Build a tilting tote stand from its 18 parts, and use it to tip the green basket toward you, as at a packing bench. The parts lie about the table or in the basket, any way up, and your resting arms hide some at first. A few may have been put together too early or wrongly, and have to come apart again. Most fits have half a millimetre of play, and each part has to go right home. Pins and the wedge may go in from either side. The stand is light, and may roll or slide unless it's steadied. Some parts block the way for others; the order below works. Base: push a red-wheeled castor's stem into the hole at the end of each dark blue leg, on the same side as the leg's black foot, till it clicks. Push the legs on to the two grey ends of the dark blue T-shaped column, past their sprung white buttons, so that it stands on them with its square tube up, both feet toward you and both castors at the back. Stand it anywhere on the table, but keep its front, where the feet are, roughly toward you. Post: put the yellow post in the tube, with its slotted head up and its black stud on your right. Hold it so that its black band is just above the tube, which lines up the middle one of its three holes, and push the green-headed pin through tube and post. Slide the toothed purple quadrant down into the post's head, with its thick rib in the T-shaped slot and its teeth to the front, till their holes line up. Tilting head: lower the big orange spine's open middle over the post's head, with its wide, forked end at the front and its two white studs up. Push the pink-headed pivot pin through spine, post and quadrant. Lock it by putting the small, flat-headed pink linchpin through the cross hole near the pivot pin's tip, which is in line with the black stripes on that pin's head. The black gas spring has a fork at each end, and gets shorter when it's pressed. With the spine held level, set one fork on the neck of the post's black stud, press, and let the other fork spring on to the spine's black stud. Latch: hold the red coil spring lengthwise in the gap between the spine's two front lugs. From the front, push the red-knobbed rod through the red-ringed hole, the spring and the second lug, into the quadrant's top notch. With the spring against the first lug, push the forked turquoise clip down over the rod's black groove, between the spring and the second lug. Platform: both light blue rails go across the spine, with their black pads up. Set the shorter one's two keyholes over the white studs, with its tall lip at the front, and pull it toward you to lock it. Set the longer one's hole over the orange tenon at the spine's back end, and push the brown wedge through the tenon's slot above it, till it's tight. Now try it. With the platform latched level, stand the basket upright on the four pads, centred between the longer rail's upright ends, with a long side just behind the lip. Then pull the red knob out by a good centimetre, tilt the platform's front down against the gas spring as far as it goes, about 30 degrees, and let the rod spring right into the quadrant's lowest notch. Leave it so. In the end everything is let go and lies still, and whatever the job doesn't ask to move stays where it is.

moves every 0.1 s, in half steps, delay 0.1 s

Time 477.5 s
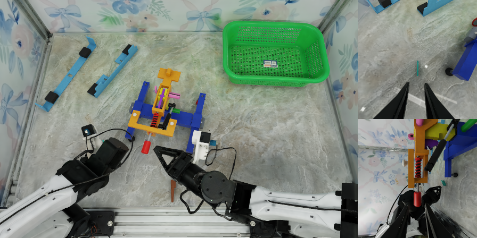C567 R486658295422510562512599498031 L439698305479579557594500534031

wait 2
L497522507498500501496
L496538512498498501500
L495544515
L498538520502498499500
L504526526
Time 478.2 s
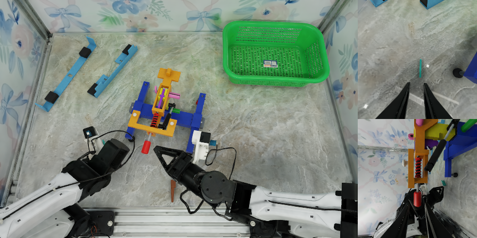C567 R486658295422510562512599498031 L437704305477580555593503536028

L506522525
L504518521
L506512517
L505512516
L504514514
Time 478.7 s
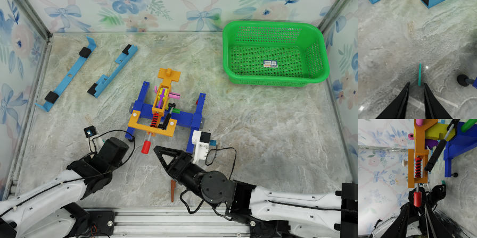C567 R486658295422510562512599498031 L437707308476579557593501537028

L501518513
L503520512
L505516511
L507510507
L508506505
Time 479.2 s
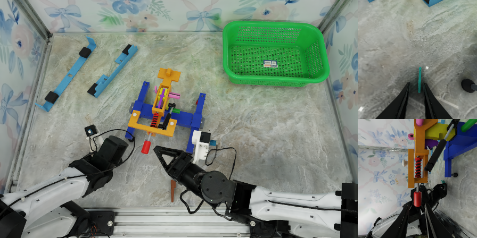C567 R486658295422510562512599498031 L436709310476579557593501538028

L507506503
L506506501
L506506501496504498500
L503506501
L503504501
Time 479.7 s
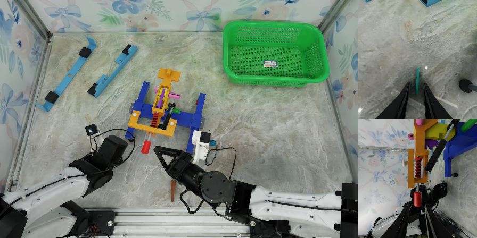C567 R486658295422510562512599498031 L437710311478579557593500536028

hold
hold
hold
hold
L498500501500500500472
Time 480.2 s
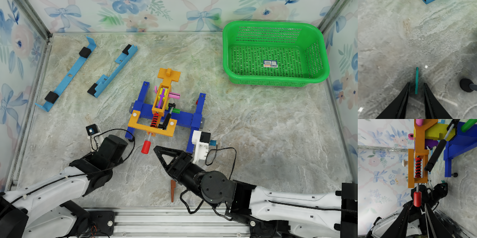C567 R486658295422510562512599498031 L437710311479580556593500536028

L498500501500500500472
L500500500500500500491
hold
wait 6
R497464507496504490500 L503470493
R492430514491508482500 L508440486
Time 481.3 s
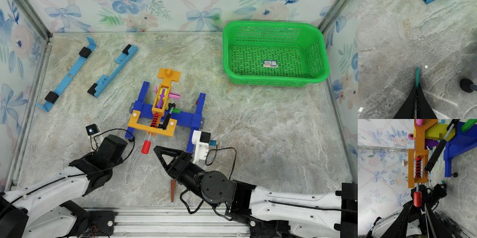C567 R486658295423512562514599498031 L437710310478580556593500536003

R488398519489514474500 L509412480497498495498
R495396522487518468500 L510398478494494490498
R504468518483520454500 L500408467483488485498
R512532516481522443500 L499422453473488479498
R516564511484518451500 L496452455473490484498
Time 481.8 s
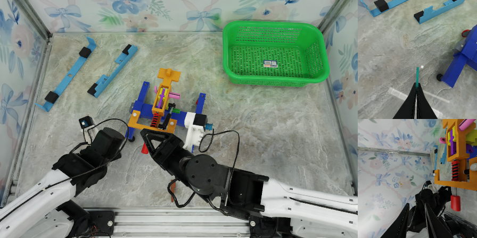C567 R481635298427520566521598494031 L441692310485580558593492536003

R517560508488514465500 L499450453473490479498
R520532506493510481500 L502444454471490476498
R513506506497508492500 L504446465479490478498
R509494506499508498500 L509436466481490474498
R507490507500508500500 L510436459478490472498
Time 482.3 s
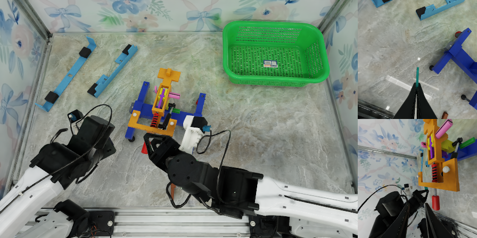C567 R483644299436537567539591487031 L443679306494589546589484543003

R504488507501506502500 L508444464481490477498
R502494503 L511434465481490474498
L512434459478490472498
L508444464480490475498
L513440464479490473498
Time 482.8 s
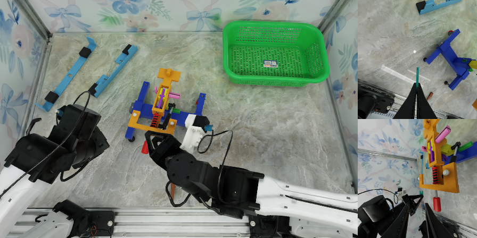C567 R483643300437537569538591486031 L445665303507592539582472550003

L517438459475490471498
L514446465477490474498
L522440472478488469498
L530438469473486465498
L542436481469484458498
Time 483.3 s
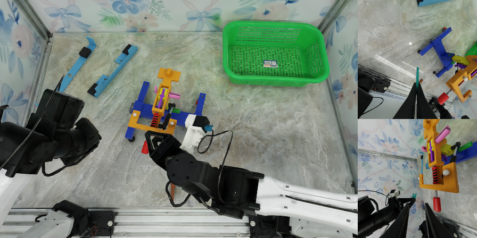C567 R483643300438537569538591486031 L448654300518593531575466557003

L549440488470484455498
L554456492464484457498
L556466496459484457498
L561470504459482457498
L563474510459482457498
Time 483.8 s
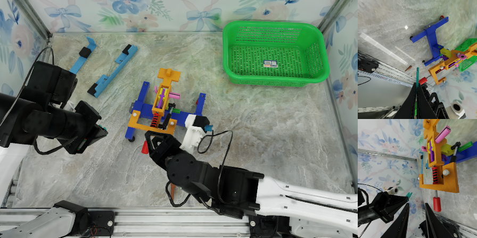C567 R483643300438537569538591486031 L456645303537591518560462571003

L568476514458482460498
L572476521458482460498
L574478524457482461498
L574478524455482462498
L574476527455482462498
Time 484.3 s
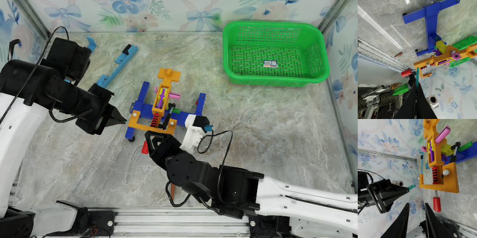C567 R483643300438537569538591486031 L468644310555584502544469585003

L574472527455482462498
L575474526453484463498
L570474522455486467498
L555476513464488473498
L545484507469490477498
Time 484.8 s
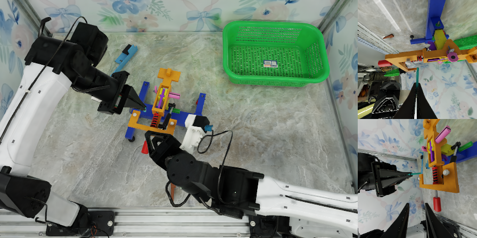C567 R483643300437536569538591486031 L480644319569572489531485594003

L537490503473492479498
L534496505476492480498
L527494502480496484498
L521498496485498488498
L516504492487498491498
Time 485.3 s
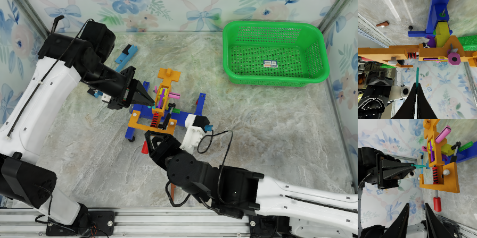C567 R483643300437536569538592486031 L485644322575564485525493596003

L514510492489498493498
L511512491489500493498
L511508491491500494498
L511504491491500494498
L510502489491500494498
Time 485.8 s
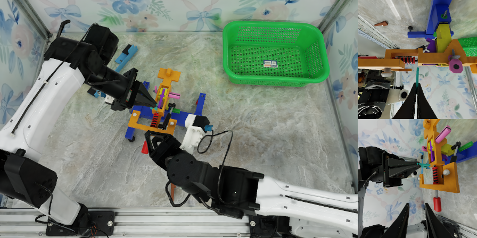C567 R483643300437536569538592486031 L486647322575564484525494597003

L509496487491500494498
L509494487491500494498
L508492486491500494498
L508492486490500495498
L507490484490500495498
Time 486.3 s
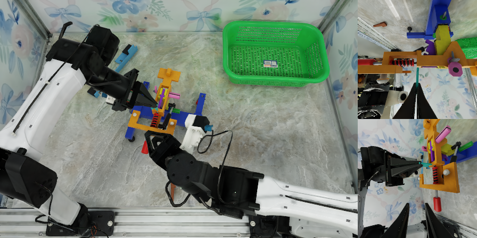C567 R483643300437536569538592486031 L486648322576563484525494597003

L506490487491500496498
L503494489493500497498
L500496493
L500498496
hold
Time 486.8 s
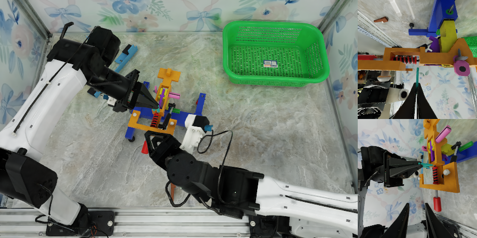C567 R483643300437536569538592486031 L487647321577561482525497597003

hold
hold
hold
L500504500
L500508500
L501510502
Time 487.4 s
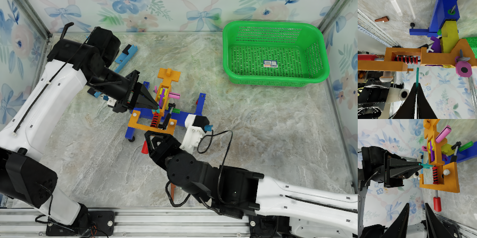C567 R483643300437536569538592486031 L487648320577561482525498597003

L502506503
L501504506
L501504506
L501506506
L501508506
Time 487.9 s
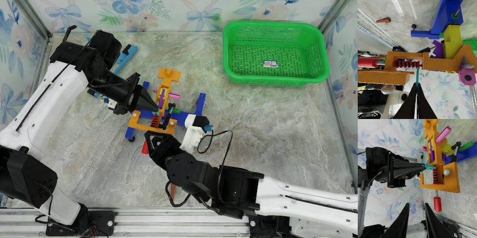C567 R483643300437536569538592486031 L487650320577560480525500597003

L501508506507500500498
L500506507506500501498
L499506510507500503498
L499506510507500503498
L499506510507500503498
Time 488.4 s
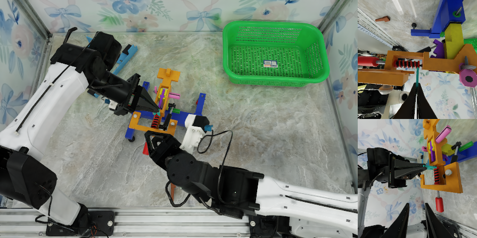C567 R483643300437536569538591486031 L487650320578560480525499597003

L499506510507500503498
L498506508507500503498
L498506508505500504498
L499506506
L499506506
L499506506
L498504504
L498504504
L498504504
L498504504
L498504504
L498504504
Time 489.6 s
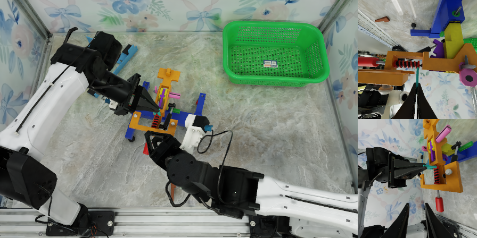C567 R483643300437536569538591486031 L487650320578560481525499597003

L498504504
L498504504
L498504504
L499494503
L498484501
L500484500
L502486496495500496498
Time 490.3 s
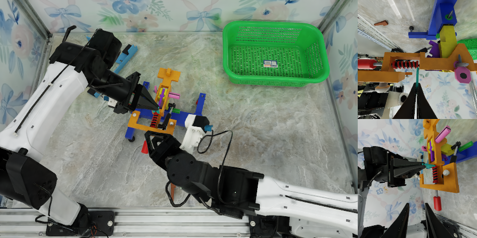C567 R483643300437536569538591486031 L487650321576563484525495597003

L504488491493500493498
L505488490492500491498
L507488489492500491498
L507488489492502491498
L507488489492502491498
L507488489492500491498
L505488490493500493498
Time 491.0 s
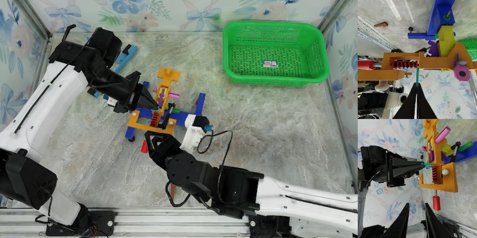C567 R483643300437536569538591486031 L487650321575564484525495597003

L504492491494500494498
L502494492493500497498
L501496494
hold
hold
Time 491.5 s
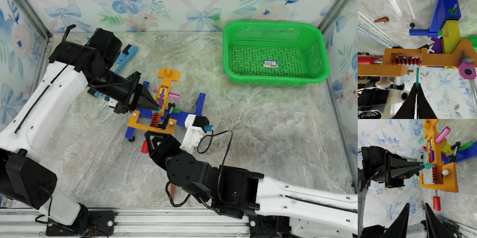C567 R483643300437536569538591486031 L488648320577561482525497597003

hold
hold
hold
hold
hold
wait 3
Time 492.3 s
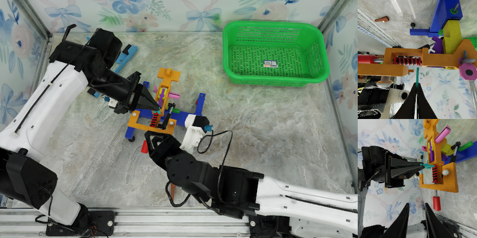C567 R483643300437536569538591486031 L488648320577561481525498597003

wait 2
L497500502
L494500506
L493500507500502500498
L493502507
L493502504
hold
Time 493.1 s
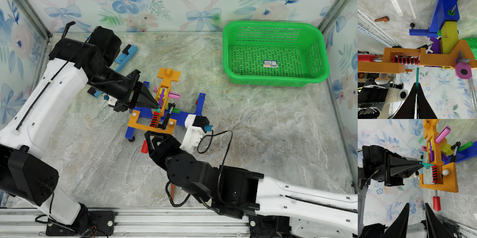C567 R483643300437536569538591486031 L487648321577561481525499597003

hold
hold
hold
hold
hold
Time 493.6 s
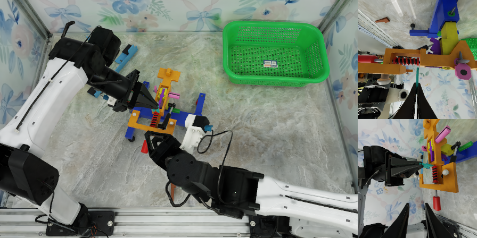C567 R483643300437536569538591486031 L487648321577561481525498597003

hold
hold
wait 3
L503500498500502500498
L505500497
L505500497
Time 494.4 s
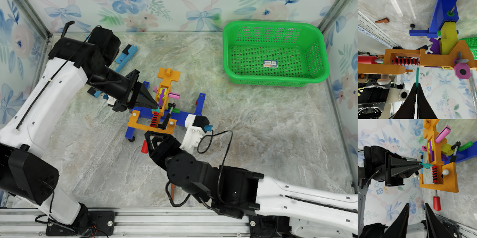C567 R483643300437536569538591486031 L487648321577561481526498597003

L505500497
L505500497
L505500497
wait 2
L502502499
L502506499
L502508499
L502512499
L501516497
L501520497
L501514497
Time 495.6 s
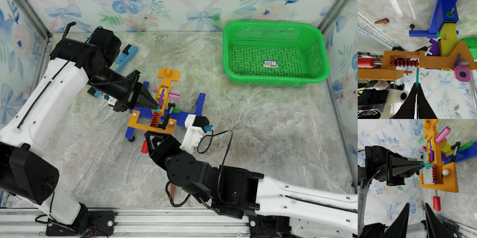C567 R483643300437536569538591486031 L487650322577561481526498596003

L502508499
L499508498
L499508498
L499508498
L499508498
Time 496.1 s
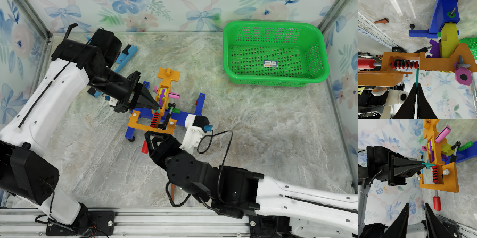C567 R483643300437536569538591486031 L487650321577560480526498596003

L497506499
L496506500
L496506500
L496506500
L496506500
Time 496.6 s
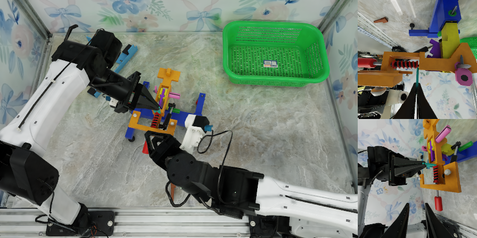C567 R483643300437536569538591486031 L487650321578559480526498596003

L496506500
L497504499
L497504499
L498504501
L498504501
L498504501
L498504501
L498504501
L498504501
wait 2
L497514499502500503498
L496524498506498506498
L494530499504498507498
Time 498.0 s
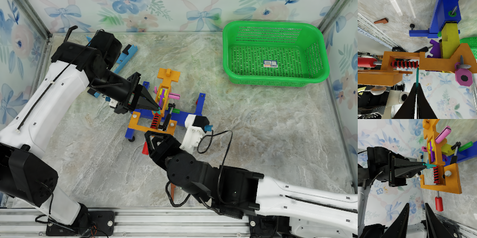C567 R483643300437536569538591486031 L487650321578560481526496596003

L494538501501498509498
L494538501495498510498
L495542503493498511498
L495548503493498511498
L495548503491500513498
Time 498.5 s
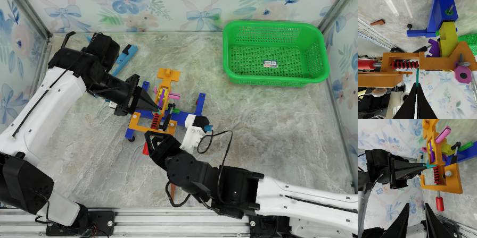C567 R483643300437536569538591486031 L487650320579559484526491596003

L495548503491500513498
L497542502490500511498
L499538503491500508498
L499534503491500508498
L501532502492500505498
L501532502492500505498
L501532502492500505498
L501532502492500505498
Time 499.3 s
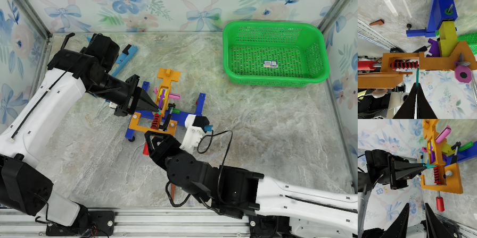C567 R483643300437536569538591486031 L487650320579559485526490596003

L501532502490500506498
L501532502490500506498
L499532503490500506498
L499532503490500506498
L501532502490500506498
L501532502490500506498
L501532502490500506498
L501532502490500506498
L499532503490500506498
L499532503490500506498
L499518503495500503498
L499504503500498500498
L498504501
L498504501
L499504503
L499506503
L499506503
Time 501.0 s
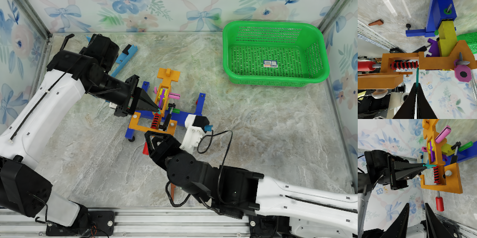C567 R483643300437536569538591486031 L487650320580559486525489596003

L499506503
L498506501
L498504501
L498504501
L500504500
L500504500
L500504500
L498504501
L500494500
L500484500
L500486500
L500486500
L501486497
L501486497
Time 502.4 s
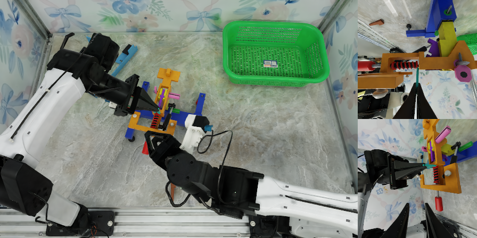C567 R483643300437536569538591486031 L487650320579560486525490596003

L502486499
L502486499
L503486498
L502488496
L502490496
